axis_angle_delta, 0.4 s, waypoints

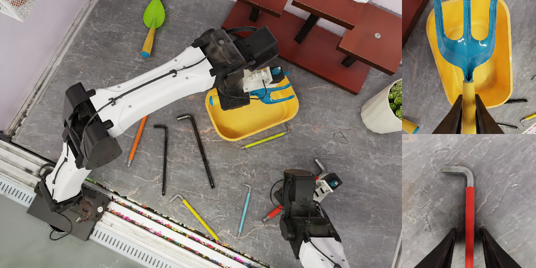R 258 -256 14, 40 -24 -89, -50 -87 1, 45. L 406 11 119, 14 -19 -97, -81 -58 0, 22. Camera 161 -3 752, 19 8 -98, 42 -91 1

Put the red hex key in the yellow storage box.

right position: -0.1 0.0 -0.3; rotation: -0.19 0.97 0.16 0.9; gripper: 4.5
left position: -0.3 -1.3 -1.3; rotation: -0.07 0.08 -0.99 5.5; gripper: 0.0
